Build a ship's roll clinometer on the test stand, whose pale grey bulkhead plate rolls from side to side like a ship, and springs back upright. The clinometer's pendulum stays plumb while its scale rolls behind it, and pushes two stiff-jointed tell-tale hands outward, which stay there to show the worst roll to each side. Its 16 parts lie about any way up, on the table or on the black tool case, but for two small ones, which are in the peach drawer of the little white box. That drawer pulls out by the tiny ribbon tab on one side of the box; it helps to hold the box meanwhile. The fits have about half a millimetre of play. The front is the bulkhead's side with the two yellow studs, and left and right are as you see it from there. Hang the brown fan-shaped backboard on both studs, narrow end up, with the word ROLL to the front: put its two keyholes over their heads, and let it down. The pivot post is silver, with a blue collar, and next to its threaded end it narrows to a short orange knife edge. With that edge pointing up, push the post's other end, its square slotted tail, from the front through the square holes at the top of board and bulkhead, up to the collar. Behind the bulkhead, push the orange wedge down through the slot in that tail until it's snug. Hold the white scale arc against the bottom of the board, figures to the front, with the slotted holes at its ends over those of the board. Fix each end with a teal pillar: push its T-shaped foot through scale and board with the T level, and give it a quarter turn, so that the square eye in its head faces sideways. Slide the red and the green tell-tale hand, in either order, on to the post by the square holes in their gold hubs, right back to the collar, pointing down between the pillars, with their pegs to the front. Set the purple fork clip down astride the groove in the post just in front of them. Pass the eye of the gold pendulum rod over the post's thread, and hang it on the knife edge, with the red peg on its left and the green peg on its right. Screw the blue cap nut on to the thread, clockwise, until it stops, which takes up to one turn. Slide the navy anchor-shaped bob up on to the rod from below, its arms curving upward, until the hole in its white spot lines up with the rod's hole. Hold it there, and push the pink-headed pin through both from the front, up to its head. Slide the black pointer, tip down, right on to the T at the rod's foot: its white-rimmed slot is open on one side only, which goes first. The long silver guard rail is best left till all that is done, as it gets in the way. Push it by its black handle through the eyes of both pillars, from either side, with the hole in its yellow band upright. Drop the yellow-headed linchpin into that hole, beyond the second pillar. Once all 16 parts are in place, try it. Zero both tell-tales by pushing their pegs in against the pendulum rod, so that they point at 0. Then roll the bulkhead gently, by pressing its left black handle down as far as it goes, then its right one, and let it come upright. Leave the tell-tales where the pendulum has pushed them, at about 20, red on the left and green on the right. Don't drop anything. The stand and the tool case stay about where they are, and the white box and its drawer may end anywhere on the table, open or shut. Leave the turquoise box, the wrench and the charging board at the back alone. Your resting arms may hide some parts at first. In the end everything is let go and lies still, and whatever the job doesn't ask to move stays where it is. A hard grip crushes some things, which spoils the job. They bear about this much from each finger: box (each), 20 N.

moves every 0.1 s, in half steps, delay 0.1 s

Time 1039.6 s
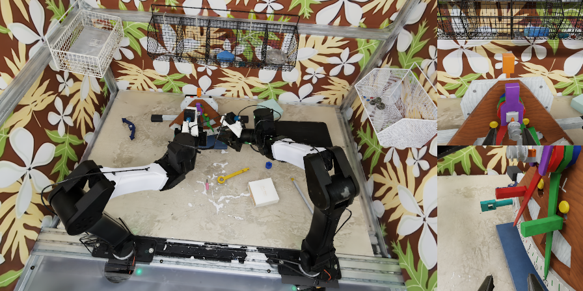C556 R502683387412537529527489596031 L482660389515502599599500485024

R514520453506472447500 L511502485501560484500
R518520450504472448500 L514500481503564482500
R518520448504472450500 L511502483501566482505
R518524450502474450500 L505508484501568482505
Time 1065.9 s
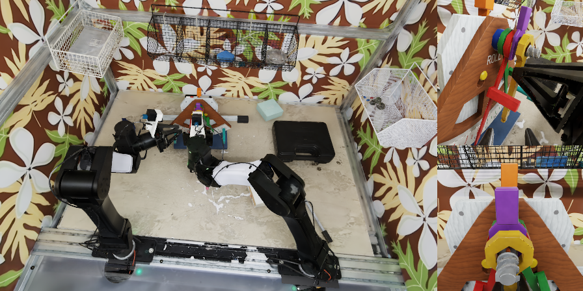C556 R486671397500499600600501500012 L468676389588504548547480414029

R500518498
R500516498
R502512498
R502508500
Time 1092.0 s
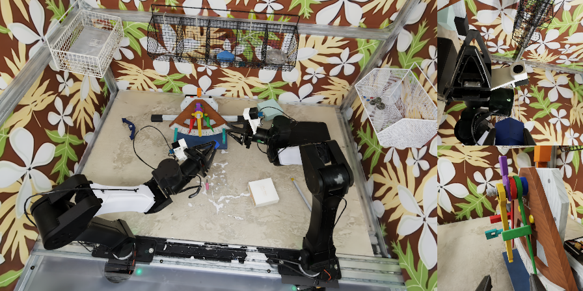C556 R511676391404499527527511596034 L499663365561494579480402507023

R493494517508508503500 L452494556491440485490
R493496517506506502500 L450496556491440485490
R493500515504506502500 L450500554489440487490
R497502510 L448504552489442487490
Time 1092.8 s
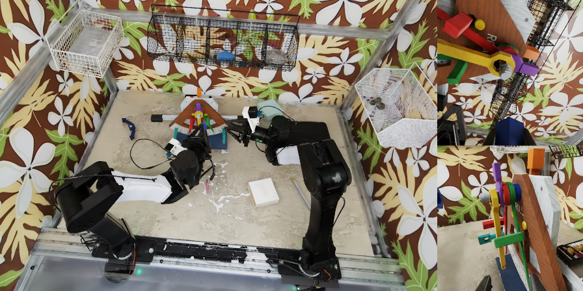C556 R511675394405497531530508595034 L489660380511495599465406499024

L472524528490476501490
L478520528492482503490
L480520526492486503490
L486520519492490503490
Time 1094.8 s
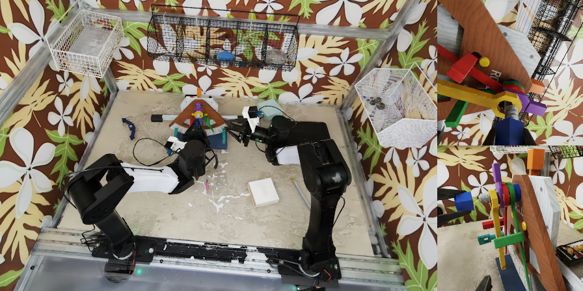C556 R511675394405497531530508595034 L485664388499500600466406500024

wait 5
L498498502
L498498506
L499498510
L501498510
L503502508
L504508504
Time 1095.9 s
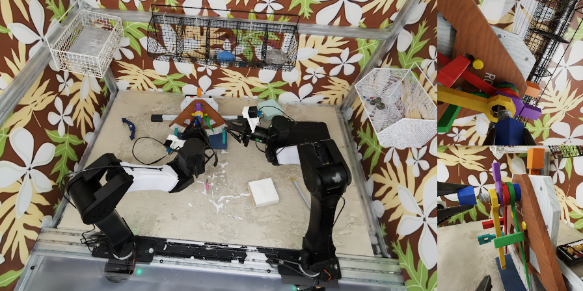C556 R511675394405497531530508595034 L485662389498499600465406498024

L504510502
L504510502
L504510502
L504508500
L502506500
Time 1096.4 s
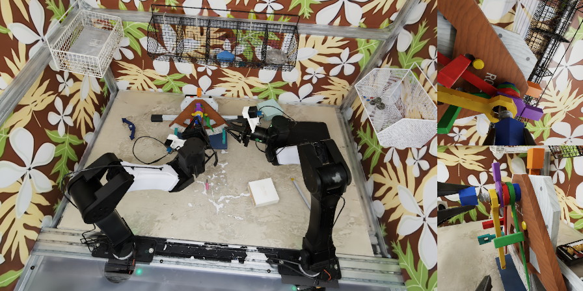C556 R511675394405497531530508595034 L485663389498500600465406499024

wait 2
L502502500
L502504500
L502504502
L500502502
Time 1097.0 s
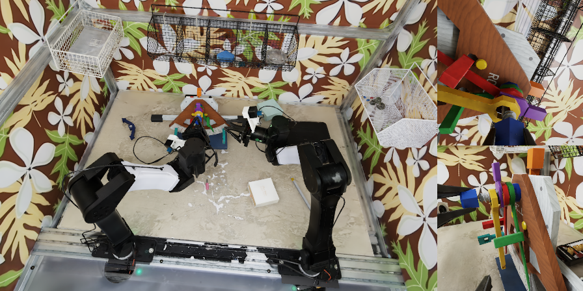C556 R511675394405497531530508595034 L485664389498500600466406499024

L500500504
L500498506
L499496508
L499494508
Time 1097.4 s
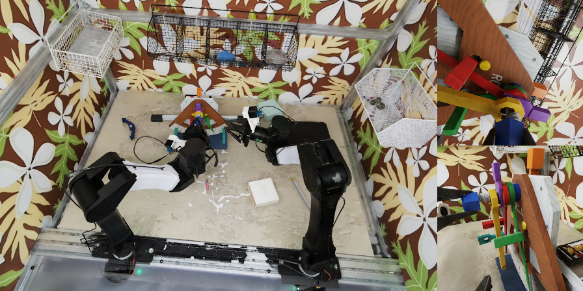C556 R511675394405497531530508595034 L485665390499500600467406500024

L499494508
L499494510
L499494510
L499494510
L499494510
L499494510
L499494510
L499494510
L499494510
L499494510
L499494510
L499494510
L499492510
L499494510
L497494510
L498494506
L498492504
L498494502
L498494500
L498494498
L498494498
L498494498
L498494498
L498494498
L498494498
L498494498
L498494498
L498494498
L498494498
L498494498
L498494498
L498494498
L498494498
L498494498
L498494498
L500496498
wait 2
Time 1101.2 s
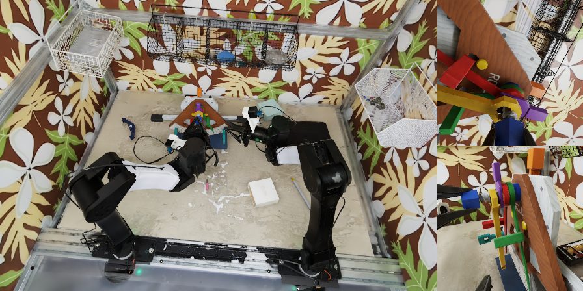C556 R511675394405497531530508595034 L485664390499500600466406499024

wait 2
L500502502
L500500504
L500500506
L501500508
L499500510
L499502512
L501504510
L503504508
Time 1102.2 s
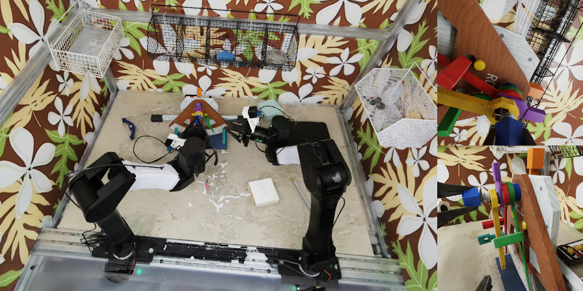C556 R511675394405497531530508595034 L485663390498499600465406499024

L503504508
L503504508
L501506508
L501504508
L501504508
L500504506
L500504506
L500504506
hold
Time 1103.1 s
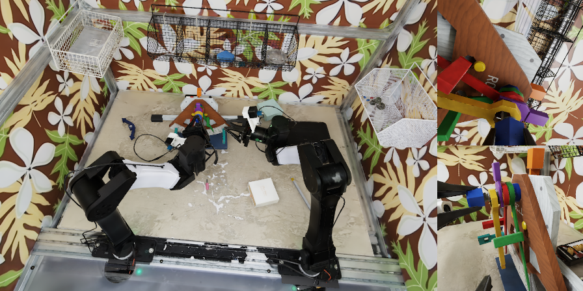C556 R511675394405497531530508595034 L485663391499500600466406499024

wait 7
L500502502501500516490
L501502508501500532490
L500500506500498574490
L498500506499498610490
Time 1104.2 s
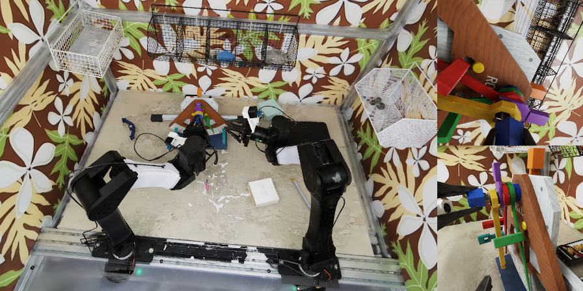C556 R511675394405497531530508595034 L486663391499499600476403499024

L498500506497498639490
L498500506498498653490
L496500506497498659490
L498500504497498661490
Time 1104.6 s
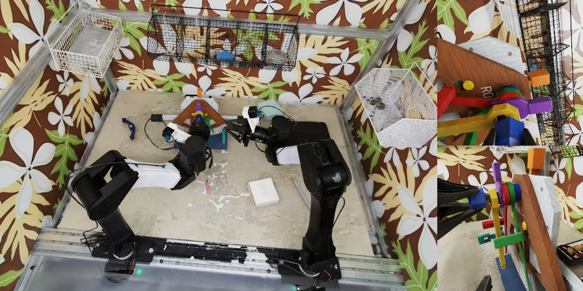C556 R511675394405497531530508595034 L486663392499499600540408500024

L498500504497498663490
L498502504497498665490
L498502504497498665490
L498502502497498665490
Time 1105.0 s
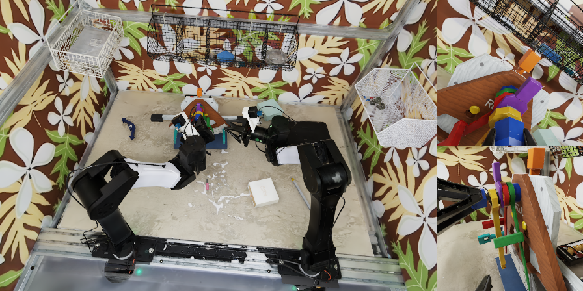C556 R511675394405497531530508595034 L485663392499499600592460501024

L498500502497498665490
L498500502497498665490
L500500502497498665490
L500502500497498665490
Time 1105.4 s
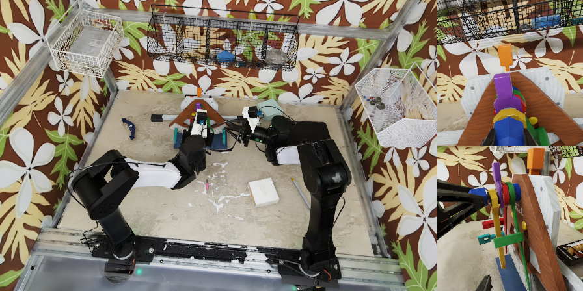C556 R511675394405497531530508595034 L485663392499499600594535502024

L500502500497498665490
L500500500497498663490
L500502500497498663490
L500502498497498663490
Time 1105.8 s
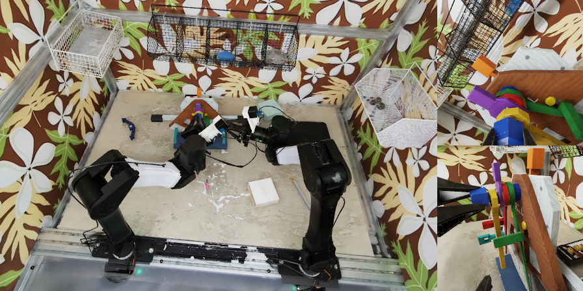C556 R511675394405497531530508595034 L485663393498499600542591501024

L500500498497498663490
L500502498497498661490
L500502498498500619490
L502502496498500574490
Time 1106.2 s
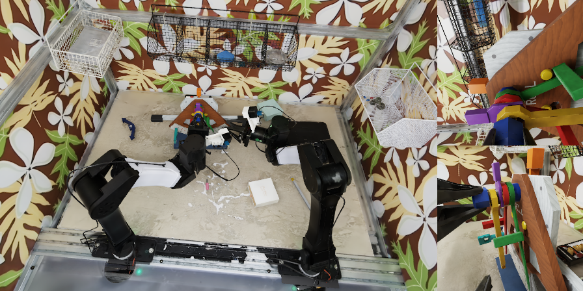C556 R511675394405497531530508595034 L485663393498500600472596500023

L502502496499500540490
L502502496498500520490
L502500496499500512490
L502500496499500508490
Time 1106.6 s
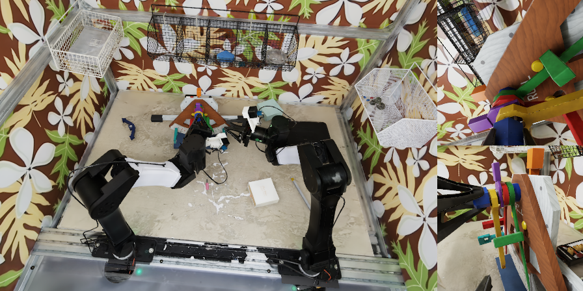C556 R511675394405497531530508595034 L485663393498500600457590500023

hold
hold
hold
hold
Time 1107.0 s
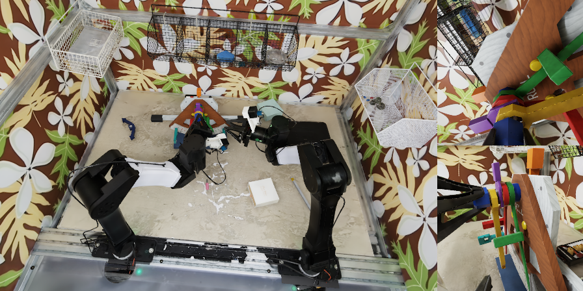C556 R511675394405497531530508595034 L485663393498500600455589499023

L498500500500500498521
L498500500500500498521
L498500500500500498518
hold
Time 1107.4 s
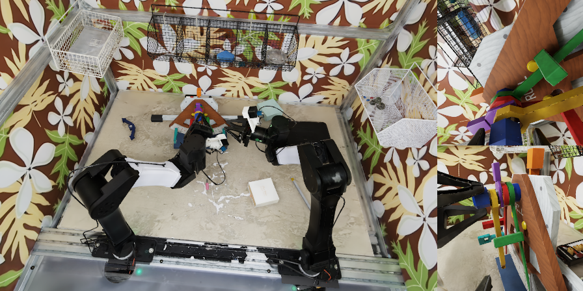C556 R511675394405497531530508595034 L485664393498501600454589498043

L498494498502502480500
L500494498503502462500
L498494498504502421500
L500494498503502385500
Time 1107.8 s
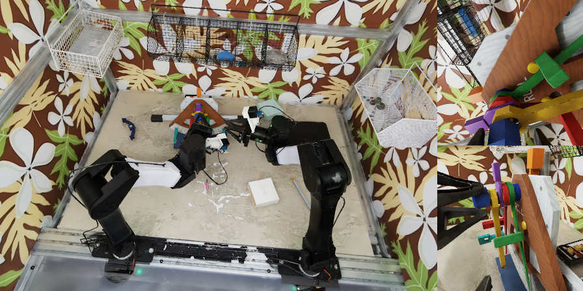C556 R511675394405497531530508595034 L485664393498501600466594499043

L498494498503502359500
L500494498504502345500
L498494498503502339500
L498494498505502337500
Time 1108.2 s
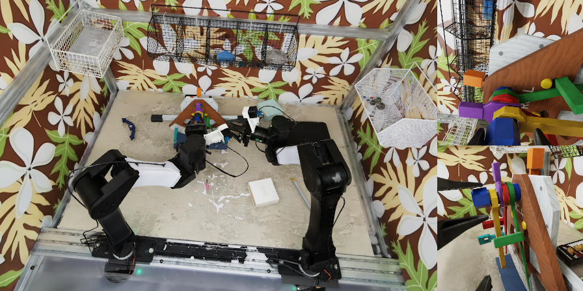C556 R511675394405497531530508595034 L485664393499501600532595499043

L498494498505502335500
L500492498505502333500
L500492498505502333500
L498492498505502333500
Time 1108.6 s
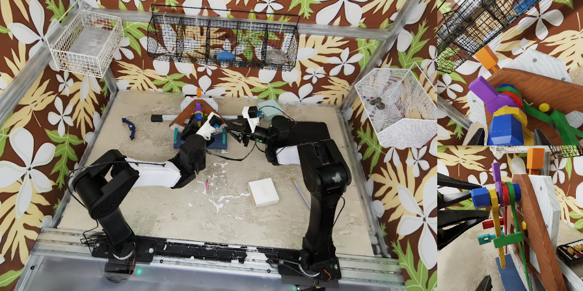C556 R511675394405497531530508595034 L485664393499501600589545501043

L498492498504502377500
L498492498504500423500
L500492498503500460500
L498492498502500478500
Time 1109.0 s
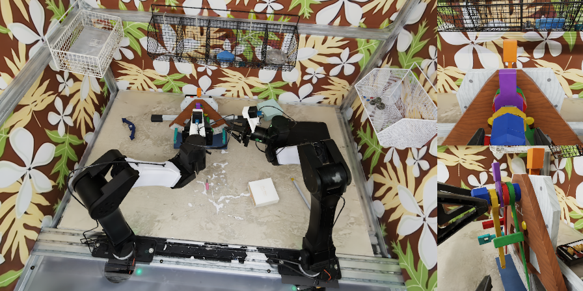C556 R511675394405497531530508595034 L485664393499501600600499501043

L498492498503500488500
L498492500503500492500
L498492498
L498494498
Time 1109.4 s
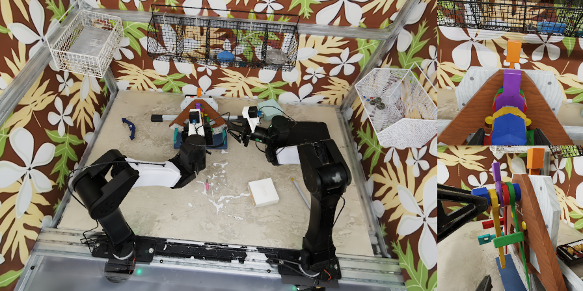C556 R511675394405497531530508595034 L485664393499500600600494501043

L500496498
hold
hold
hold
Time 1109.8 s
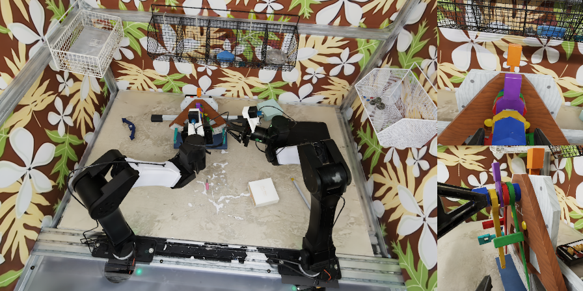C556 R511675394405497531530508595034 L485663393499499600600492501043

hold
hold
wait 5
L498500500498500502460
L500500500498500502460
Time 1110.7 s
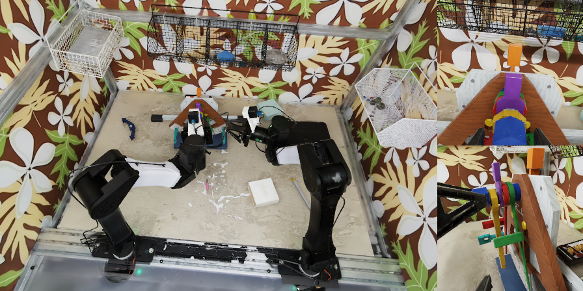C556 R511675394405497531530508595034 L485663393499499600600493501024

L500502500498500502477
L500502500498500502477
L500502500500500502477
L500502500
hold
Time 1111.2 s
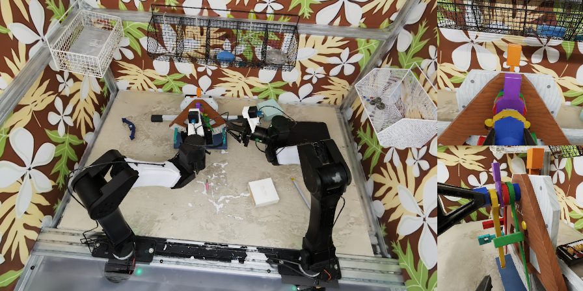C556 R511675394405497531530508595034 L485663393499499600600493501023

hold
hold
L500500502499500516490
L500502504499500532490
L500500504499500564490
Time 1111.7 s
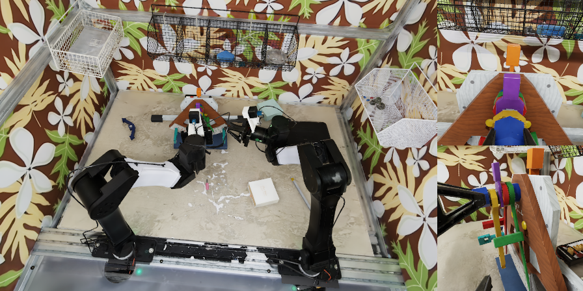C556 R511675394405498531530508595034 L485663393499499600600499501023

L502502504497500593490
L502500502497498613490
L502500502498498623490
L502500502498498627490
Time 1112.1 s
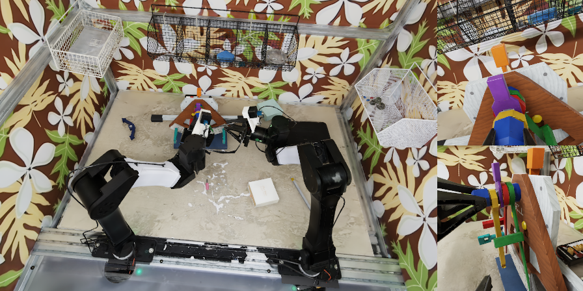C556 R511675394405497531530508595034 L485663393500499600590543501023

L500502502499498631490
L498502502498498598490
L498502502499496566490
L494502500499494542490
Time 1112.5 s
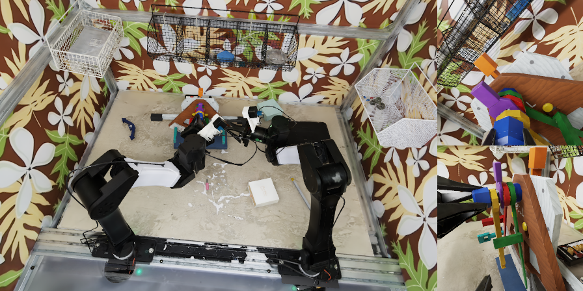C556 R511675394405497531530508595034 L487663393503499600563577499023

L492502501498492530490
L488502503500492522490
L488502503499490518490
L488502503499490516490
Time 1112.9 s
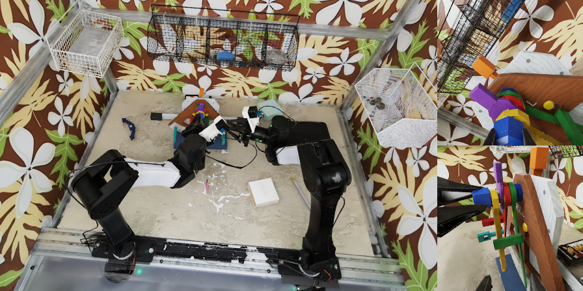C556 R511675394405498531530508595034 L487663393503499600559581499023

L488502501499492516490
L486502503499490516490
L488502501499490516490
L488502501499490514490
